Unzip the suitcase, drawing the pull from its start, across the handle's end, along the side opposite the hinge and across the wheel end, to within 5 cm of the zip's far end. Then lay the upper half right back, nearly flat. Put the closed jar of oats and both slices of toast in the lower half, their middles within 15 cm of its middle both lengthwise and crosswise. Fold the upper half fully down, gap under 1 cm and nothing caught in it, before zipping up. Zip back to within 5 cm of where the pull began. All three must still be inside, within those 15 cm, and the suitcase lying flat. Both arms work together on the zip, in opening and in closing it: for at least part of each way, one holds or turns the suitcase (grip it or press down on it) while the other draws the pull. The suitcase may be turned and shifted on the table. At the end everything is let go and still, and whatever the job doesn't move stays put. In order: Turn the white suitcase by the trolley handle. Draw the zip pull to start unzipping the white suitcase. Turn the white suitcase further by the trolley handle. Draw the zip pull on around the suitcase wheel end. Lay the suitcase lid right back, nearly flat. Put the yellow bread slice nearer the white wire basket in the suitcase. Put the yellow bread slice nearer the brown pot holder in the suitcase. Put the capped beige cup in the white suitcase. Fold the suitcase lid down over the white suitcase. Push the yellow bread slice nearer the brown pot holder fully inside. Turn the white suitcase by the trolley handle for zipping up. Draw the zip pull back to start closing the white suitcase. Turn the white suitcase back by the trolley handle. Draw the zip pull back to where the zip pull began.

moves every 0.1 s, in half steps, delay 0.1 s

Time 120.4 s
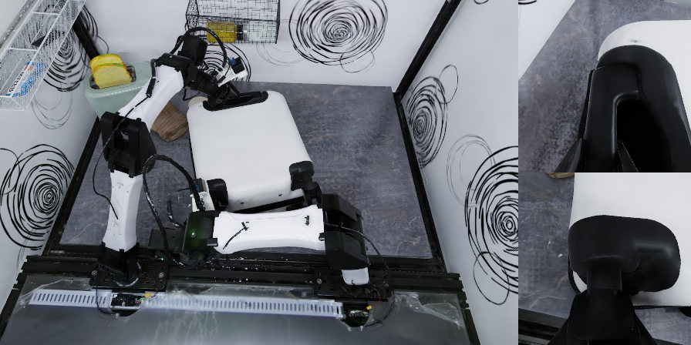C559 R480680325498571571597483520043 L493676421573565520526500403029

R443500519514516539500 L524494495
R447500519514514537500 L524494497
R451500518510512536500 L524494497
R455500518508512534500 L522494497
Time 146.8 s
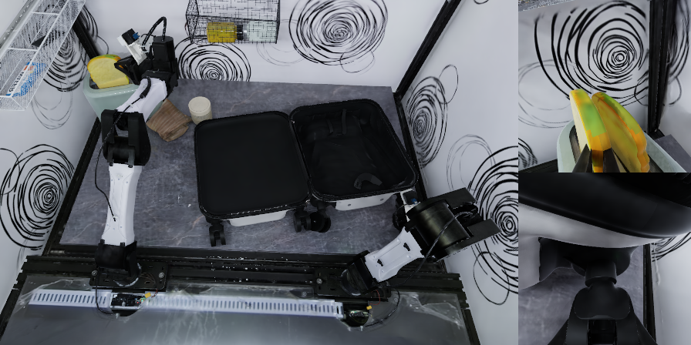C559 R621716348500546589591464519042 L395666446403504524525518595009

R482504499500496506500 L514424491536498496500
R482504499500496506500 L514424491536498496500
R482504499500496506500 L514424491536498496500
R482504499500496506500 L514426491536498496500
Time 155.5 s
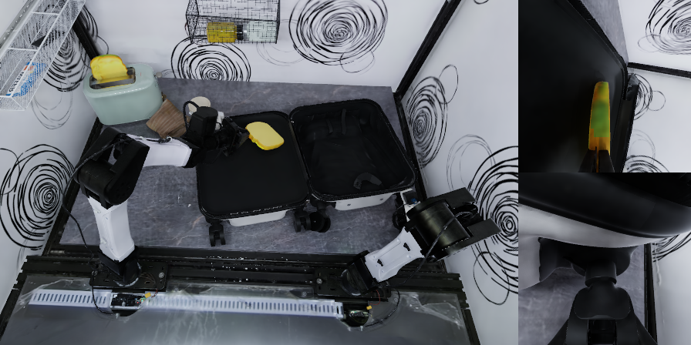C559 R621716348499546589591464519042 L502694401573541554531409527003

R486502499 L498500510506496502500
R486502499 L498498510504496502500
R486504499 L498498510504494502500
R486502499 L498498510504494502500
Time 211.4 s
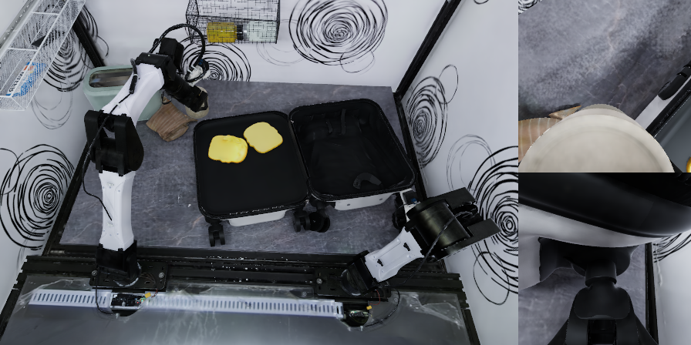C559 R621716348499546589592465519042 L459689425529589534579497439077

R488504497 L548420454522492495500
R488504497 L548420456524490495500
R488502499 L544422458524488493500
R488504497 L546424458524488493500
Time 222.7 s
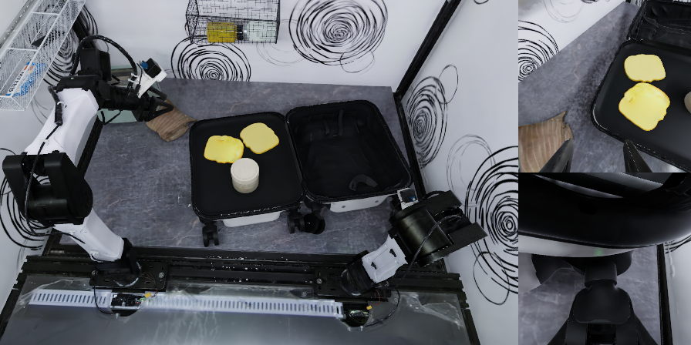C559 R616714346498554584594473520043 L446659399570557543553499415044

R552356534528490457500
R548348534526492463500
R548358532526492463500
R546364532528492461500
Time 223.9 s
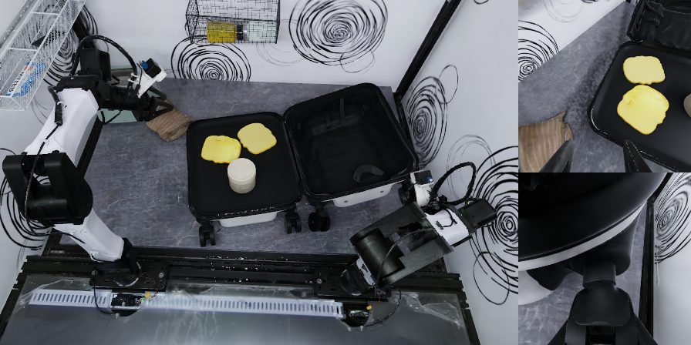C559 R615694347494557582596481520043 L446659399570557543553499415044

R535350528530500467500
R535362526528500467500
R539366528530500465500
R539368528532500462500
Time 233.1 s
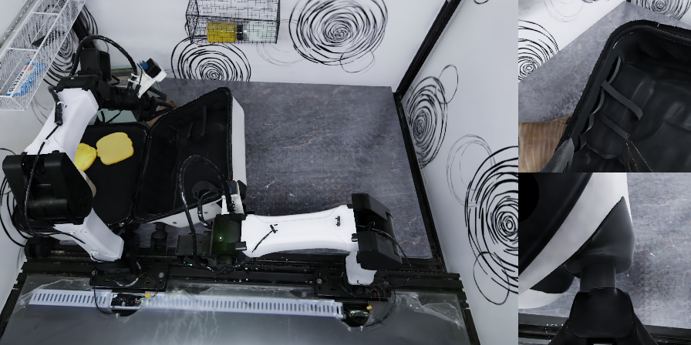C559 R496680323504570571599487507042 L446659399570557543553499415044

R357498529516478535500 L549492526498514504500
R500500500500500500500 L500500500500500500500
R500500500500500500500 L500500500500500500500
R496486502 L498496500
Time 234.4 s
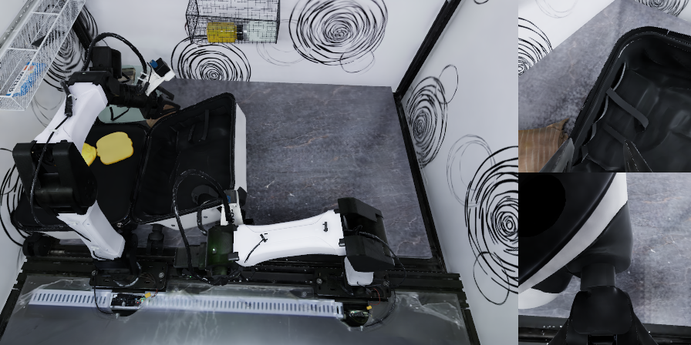C559 R495683321506569573599486505042 L450663402571559539550497414044

R496484506
R494488504
R494490502
R492494500
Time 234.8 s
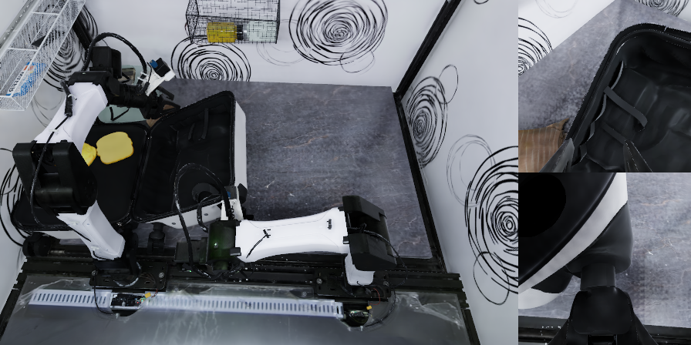C559 R496682322506569572599485506042 L450663402571559539550497414044

R492494498500500506500
R492496498
R492496498
R492496498
R494496498
R494496498
R494496498
R494496498
R494496500
R494496500
R494496500
R494498500
R494498500
R494498500
R496498500
R496498500
R496498500
R496498500
R496498502
R496498502
R496498500
hold
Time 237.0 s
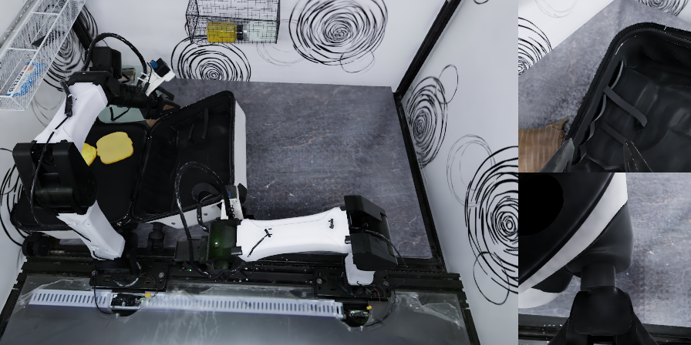C559 R496681322505570571599486507042 L450663402571559539550497414044

hold
hold
R498500500
R500500500
R502500500500500500500
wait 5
L472510497498486500500
L444520495498474500500
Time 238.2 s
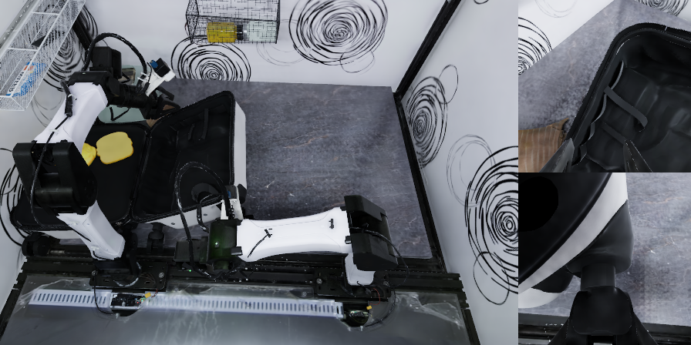C559 R495681321504570571599487506042 L449663402571559539550496414044

L440514495500472500500
L426494502508466504500
L422480506514462505500
L426482506514464505500
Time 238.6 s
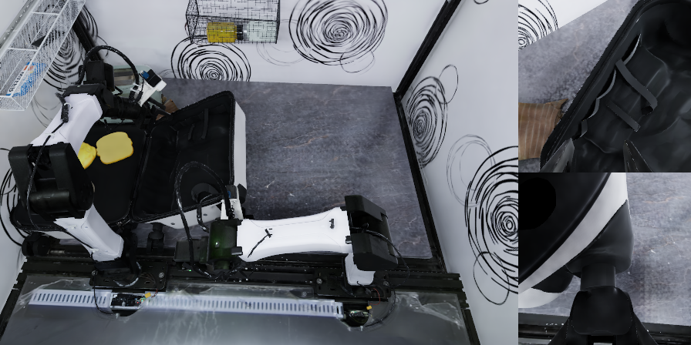C559 R495681321504570571599488506042 L441671399566561543561490421044

L418490506512462505500
L414494510510462508500
L414498506510464508500
L408496506510460510494
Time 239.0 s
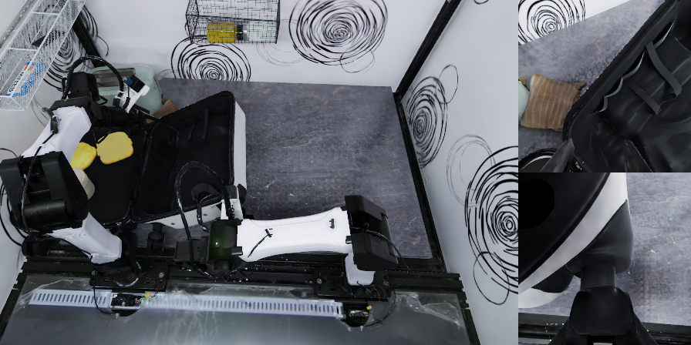C559 R495681321504570571599488506042 L429675398557562554573490433044

L408496504510458510494
L424488508510464510488
L424488508510460510488
L422488510510456510488
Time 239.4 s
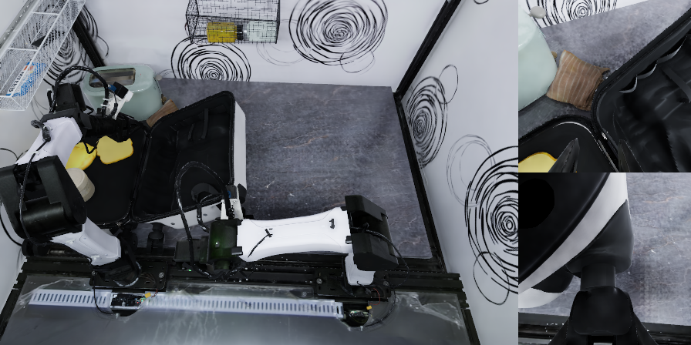C559 R495681321504570571599488506042 L417679397546564562584491447032

L416492506508448510488
L412488508509444512488
L416484510511442512489
L416482510511440512491
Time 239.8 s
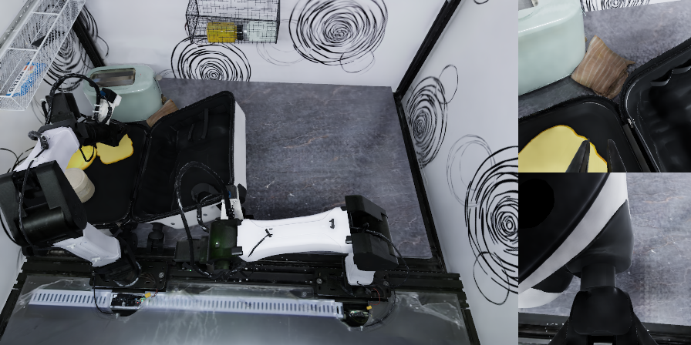C559 R495681321504570571599488506042 L408683396531566569594492466014

L416480510511440512493
L414480510511438512495
L414480510511438512500
L414480508511438512500
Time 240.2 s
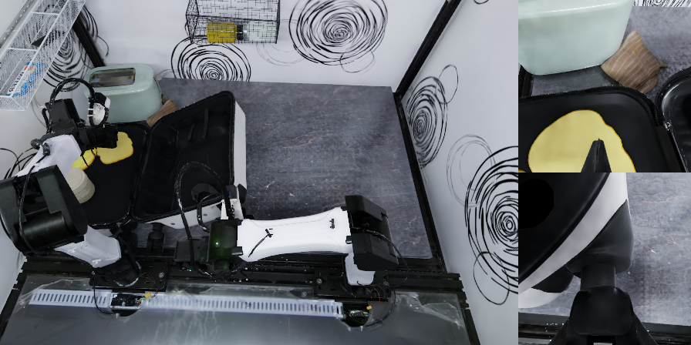C559 R495681321504570571599488506042 L399687395511568572599495490000

L412480508511436512500
L412480508511436512500
L412486508508438510500
L418492508508444508500
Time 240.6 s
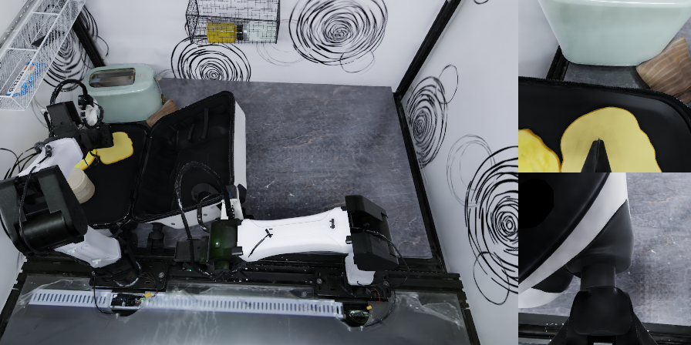C559 R495681321504570571599488506042 L390688395490569571599498516000

L426498508506452508500
L436496509506460508500
L442488509508466508500
L448484510510472508500
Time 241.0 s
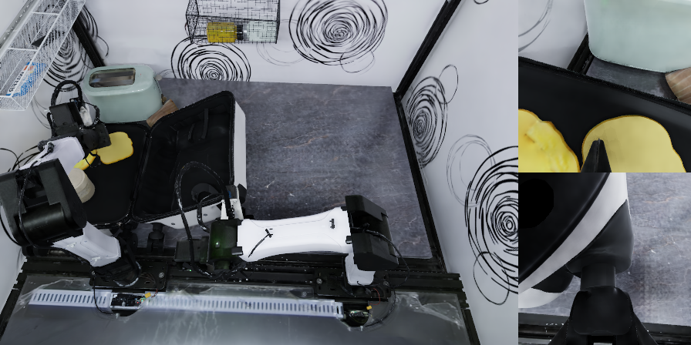C559 R495681321504570571599488506042 L383692395477571567594499533000

L451480512510474508500
L455478512510478508500
L457478512510478508500
L455474514510478510500
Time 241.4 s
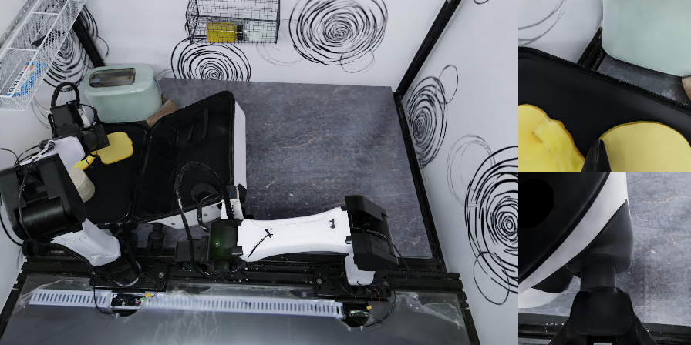C559 R495681321504570571599488507042 L380695394472572564591499540000

L459470516512482509500
L465466516512484509500
L469462518512486509500
L471460517512488509500
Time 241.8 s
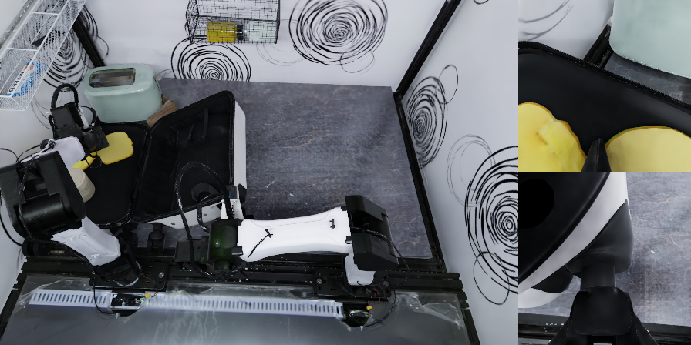C559 R495681321504570571599487507042 L378696394470572562590500544000

L473460517512490509500
L473460517512490509500
L477464515512492507500
L482476509508494506500
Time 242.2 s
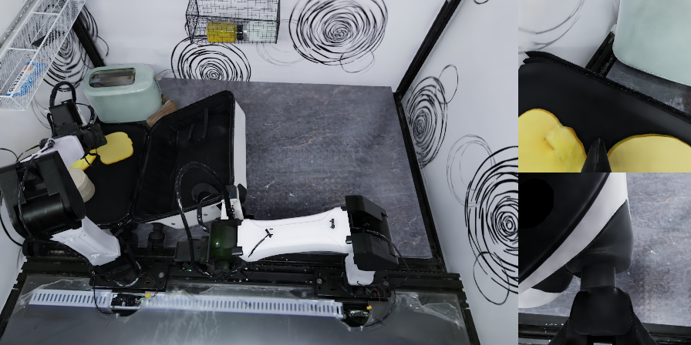C559 R495681321504570571599487507042 L376694395467570563589501546000

L490488502504496504500
L498494500
hold
hold
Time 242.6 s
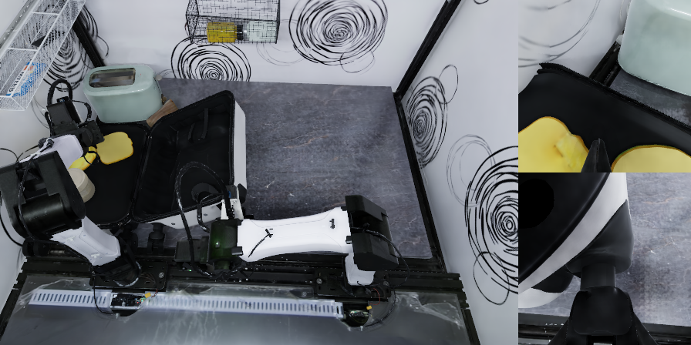C559 R495681321504570571599487507042 L374692396463567564587501549000

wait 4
L503512514
L505528526
L504540536
L508548538
L508540532
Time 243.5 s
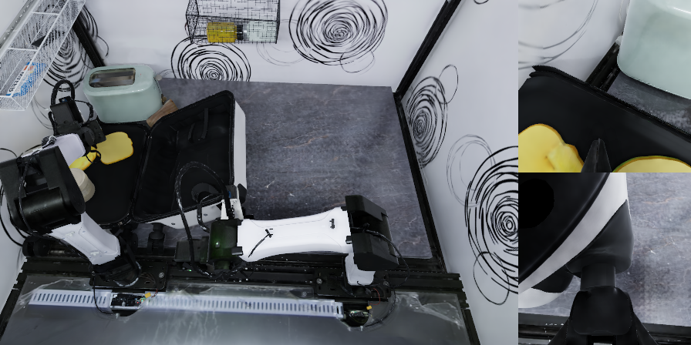C559 R495681321504570571599487507042 L374695399463567564587501549000

L503528526
L501520522
L501518518
L503522516
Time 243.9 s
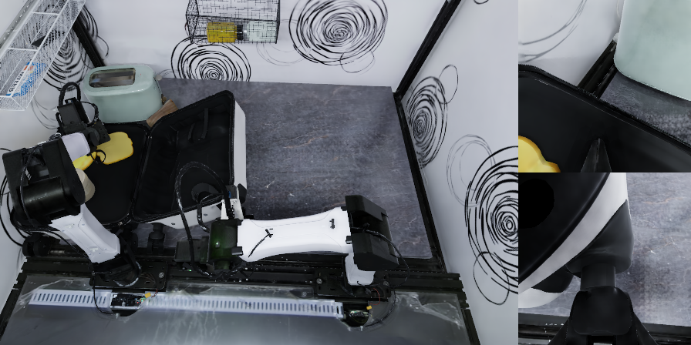C559 R495681321504570571599487507042 L374699402463567564587501549000

L505522516
L505524514
L505522516
L503518518
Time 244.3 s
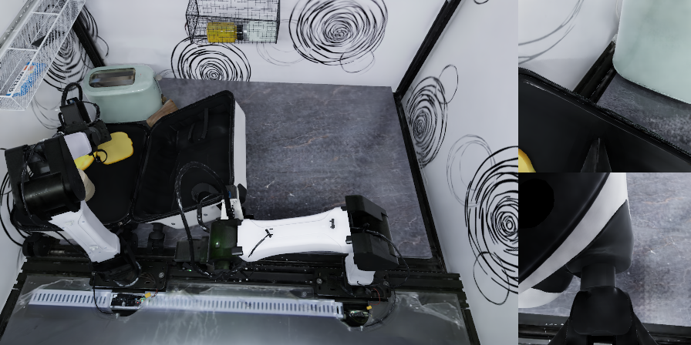C559 R496681321504570571599487507042 L374700404463567565587501549000

L505516516
L504516510
L506516506
L504518504
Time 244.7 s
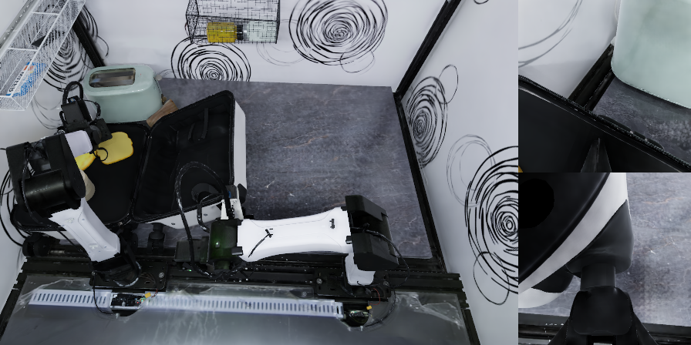C559 R496681321504570571599487507042 L374700406463566565587501549000

L504518504
L506518502
L506516502
L504508504
L504506504
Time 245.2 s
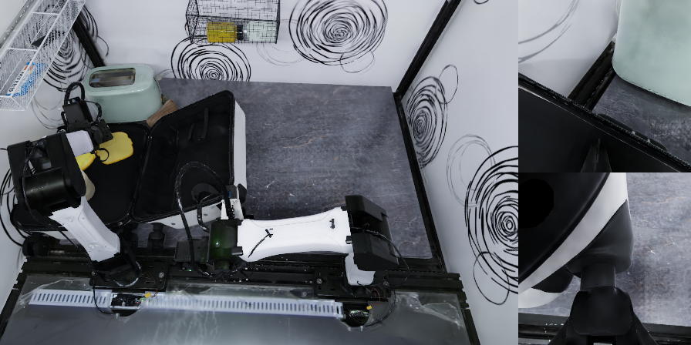C559 R496681321504570571599487507042 L374702406462567564587502550000

L504506502
L504506502
L504506502
L504504502
L502504502
L502504502
L502504502
L502504502
L502504502
R506500500504500504500 L510506504
R512500501508502510500 L518506505500504498500
R520500501513504515500 L528506507500506498500
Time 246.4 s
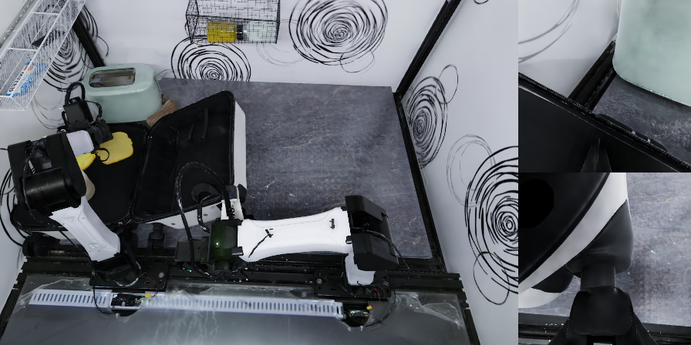C559 R496682321504570571599488507042 L374702406461567563586503550000

R528492503517506519500 L538506508500510498500
R538482504519508521500 L551508510500514496500
R544472506521508521500 L556508507500514496500
R549466510523508515500 L556508501500514496500
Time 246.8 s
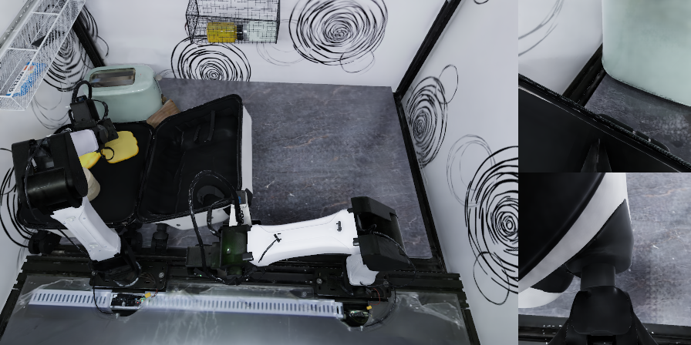C559 R499686320501569572600494504042 L379702407463567565588503547000

R553466512523508511500 L554508497500512496500
R553466514520506507500 L552510492500512496500
R557468515520506503500 L552508490500510496500
R561468517520506501500 L551508488498510498500
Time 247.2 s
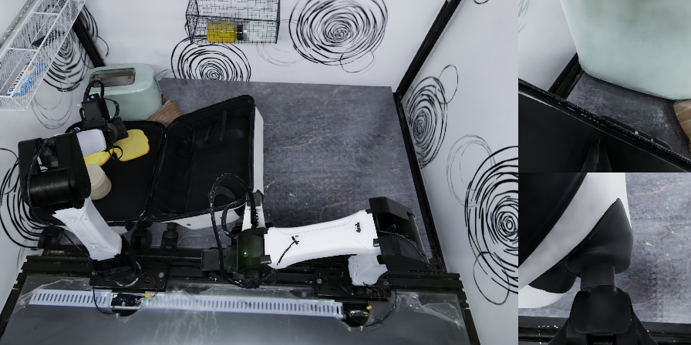C559 R506685320499569573600500501042 L387702410468566568591502541000

R563468519520508501500 L551508486498510498500
R565470521520508499500 L551510484496510498500
R567470523520506499500 L547508484496510498500
R563470523520506499500 L543510482496508498500
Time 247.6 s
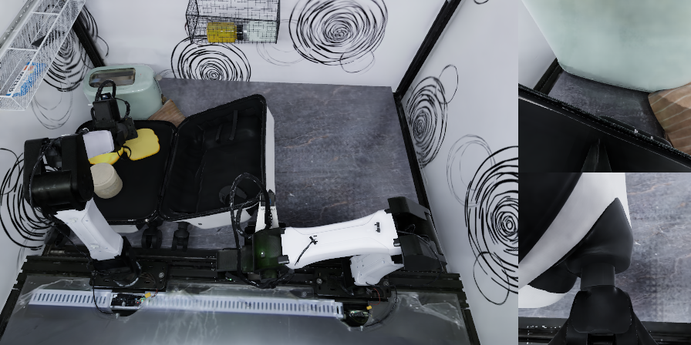C559 R513685320499569573600500500042 L396702411472566570594502535000

R557472523520506499500 L535510480496508498500
R547472524520504497500 L527508479496506498500
R535474524520504497500 L513508477
R531474525520504497500 L509508478
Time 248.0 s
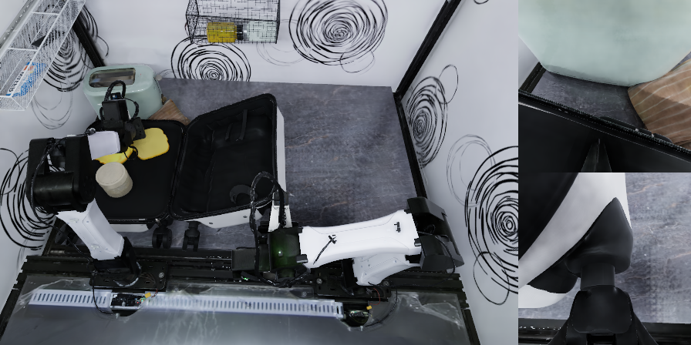C559 R520684320499568573600501500042 L402702411476566572595502530000

R531476525520504497500 L509508478
R533476524520504497500 L513508477496502498500
R535476524520504497500 L513508477
R533474524520504497500 L513508477494502500500
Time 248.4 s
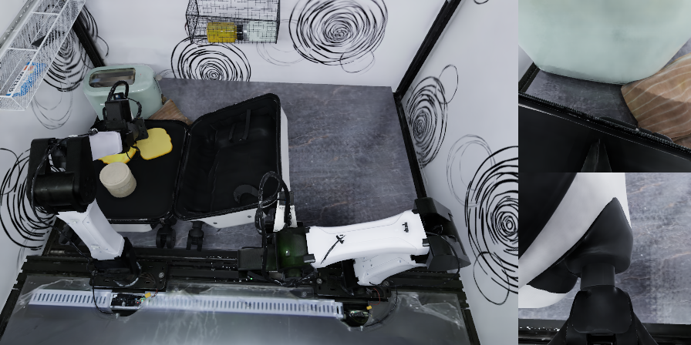C559 R522684320499568573600502500042 L404702412477566572596501529000

R529474525520504495500 L509508478
R523476525520504495500 L503508478
R517476523520504497500 L499508478
R513476523520504497500 L495508478
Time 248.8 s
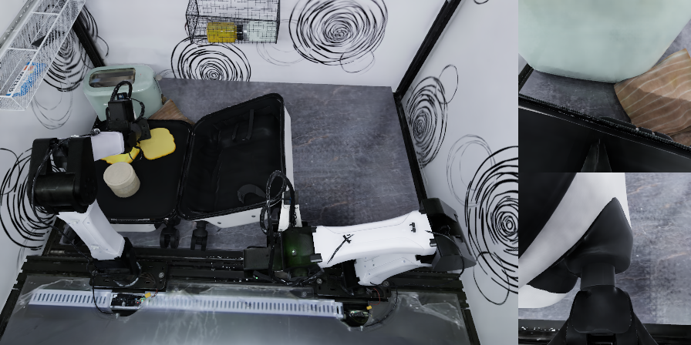C559 R525684320499568573600501500042 L407702412479566572596501527000

R513476523520504497500 L495508478
R513476523520504497500 L495508478
R511476523520504497500 L495508478
R507478522518504501500 L495508480
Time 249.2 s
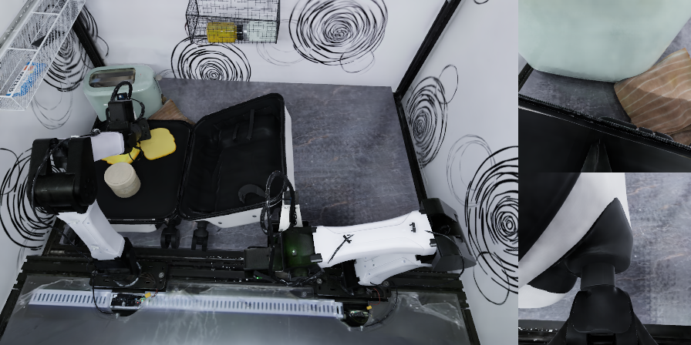C559 R526684320500568573600499501042 L407702411479566572596501527000

R503478520518504505500 L495508484
R497480516516504507500 L495508486
R495482514514504507500 L497508488
R493486512510504508500 L498508492
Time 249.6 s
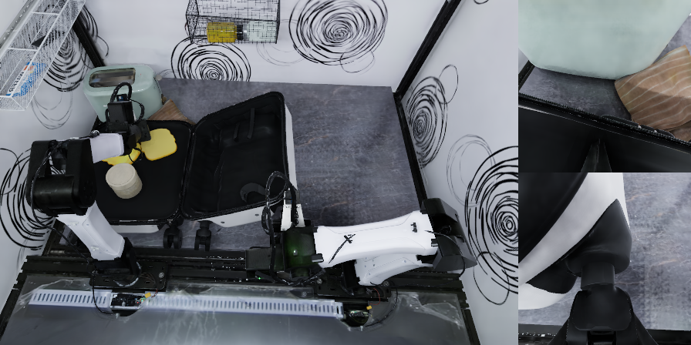C559 R527682321502565576600496501042 L407702410479566572596501527000

R492490510508504510500 L498508494
R490492508506504510500 L498508494
R490492508506504510500 L498508494
R490494506504504510500 L498508494
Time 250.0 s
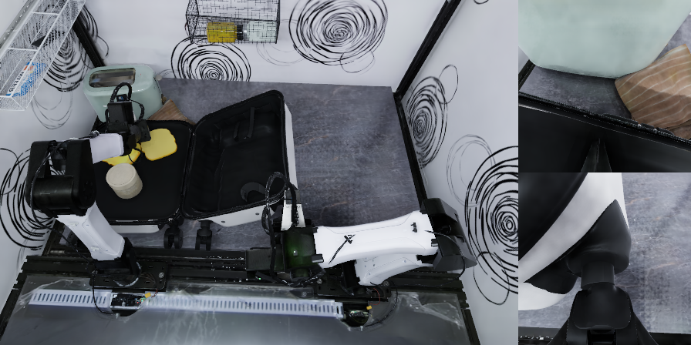C559 R527682322502564577600495502042 L407702410479566572596501527000

R490494506504504510500 L500508496
R490496504502504508500 L500508496
R490496504502504508500 L500508496
R490496504502504508500 L500506496
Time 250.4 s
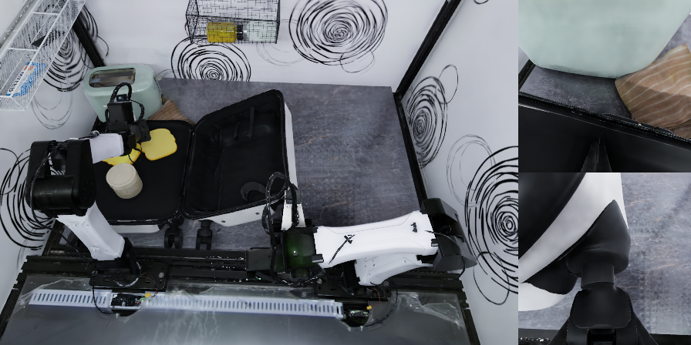C559 R527681322502563577600496501042 L407702410479566572596501527000

R492496504502504508500 L498506498
R492496504502502506500 L498504498
R492496504502502506500 L500504498
R492496504 L500504498
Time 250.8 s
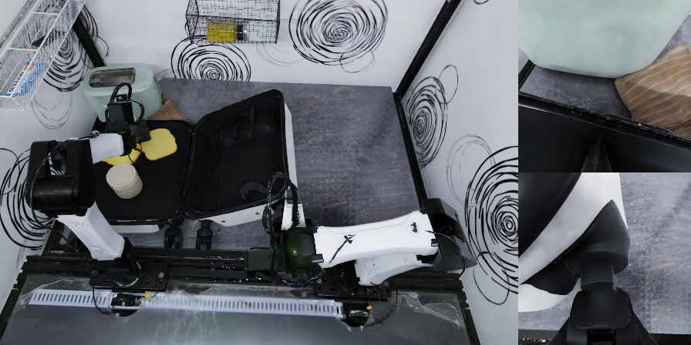C559 R527681322502563577600497500042 L407702410479566572596501527000

R492496502 L500504498
R494498502 L500504498
R494498502 L500504498
R494498502 L500504498
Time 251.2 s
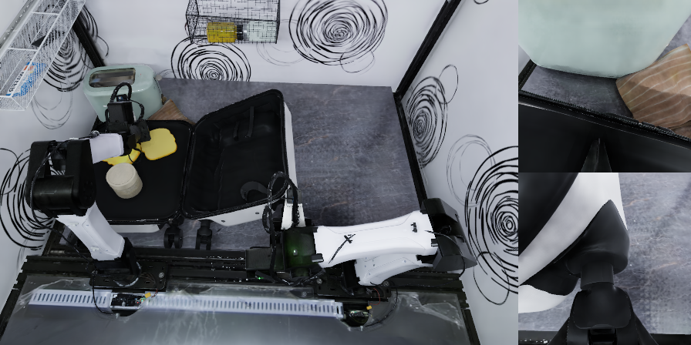C559 R527681322501563578600499499042 L406702409478566572596502528000

R496496502 L500504498
R498496502 L500504498
R498498500 L502504500
L502504498
R498496502 L502504498
L502504500
L502504500
hold
L502504500
R504498502498498504500 L506504500500502498500
R508498502494500510500 L512504499
R514498503489500517500 L518504499500506498500
R522502503483500521500 L524504499500506498500
R534512502477498519500 L532504498500508498500
R548526500471494511500 L542504498500510498500
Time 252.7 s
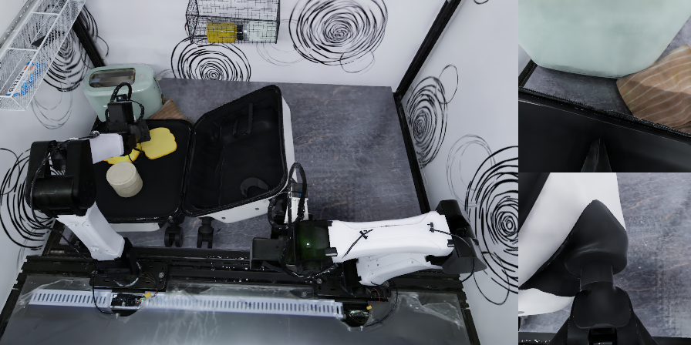C559 R526677325493563577599513498043 L407702409478566572596502528000

R564536501468490502500 L550504500500512498500
R574540500470486493500 L556504499500514498500
R576542500473484487500 L556504499498514498500
R570542499477482483500 L552504500498512496500
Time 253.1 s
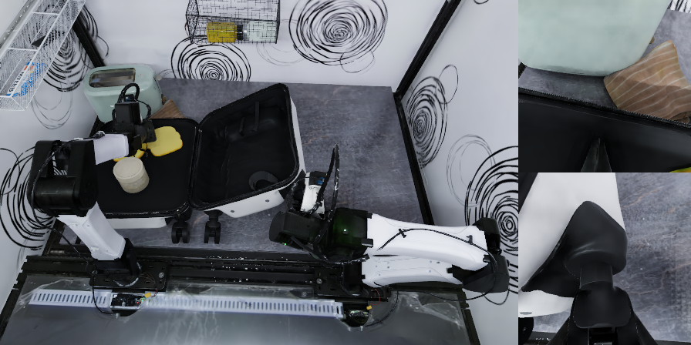C559 R533676329486566573597524497043 L412702410480566573597503524000

R562542497481480483500 L544502500500510498500
R554542495483480483500 L538502500500508498500
R548540496485480485500 L532502500500508498500
R540536496487482487500 L528502501500506498500
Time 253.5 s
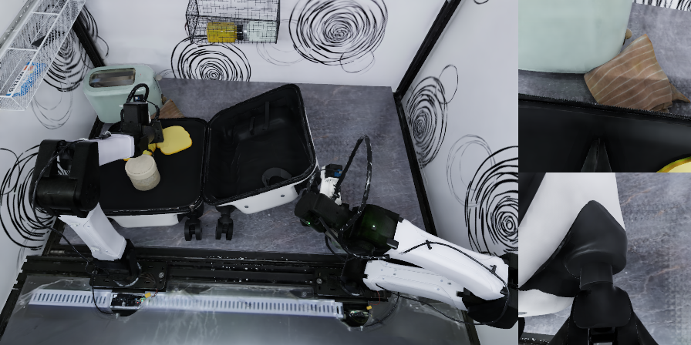C559 R542677333485569570598522499043 L419702410485566573598502518000

R534532498487482489500 L526502501500506498500
R530528501490484492500 L524502503
R524524503492486496500 L522502503500504498500
R520520505496486498500 L522502503
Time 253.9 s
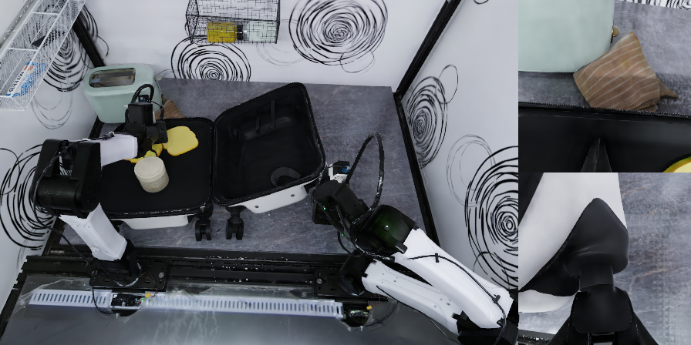C559 R549679334485573567599517503043 L423702410487566574599502516000

R516516507498488500500 L522502503500504498500
R514510509500488504500 L520502505
R513506513502490506500 L520502505500504500500
R511502516504490508500 L522502505500504500500
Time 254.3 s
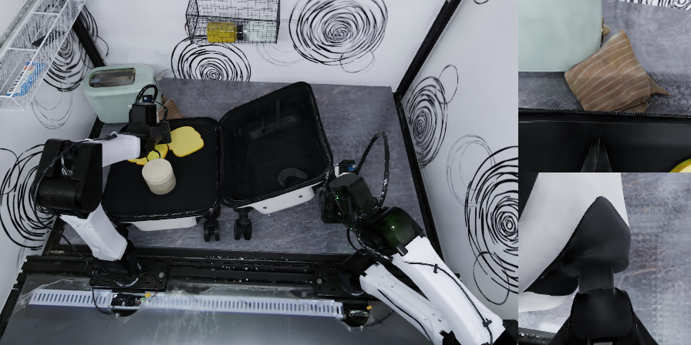C559 R555681335486576563599514506043 L426702410489566574599501513000

R507498518506492510500 L522502505500504500500
R505494520509492512500 L520502505500504500500
R505492524511492512500 L520502507
R505490526511492512500 L522502507500504500500
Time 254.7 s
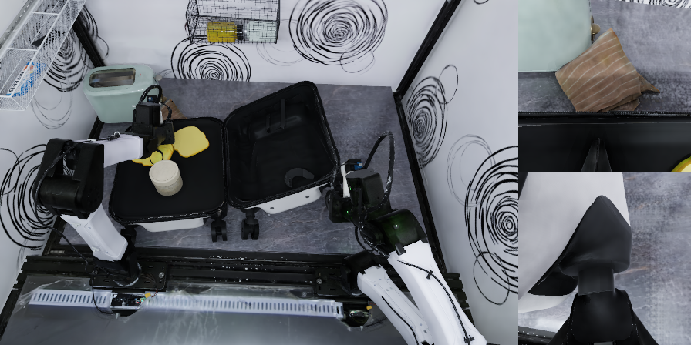C559 R559682336486578561599513507043 L429702409491567574599501511000

R507488528513492511500 L522502509500504500500
R506484532515490513500 L522502509500504500500
R508480534517490513500 L524502509500504500500
R506480536517490513500 L526502509500504502500
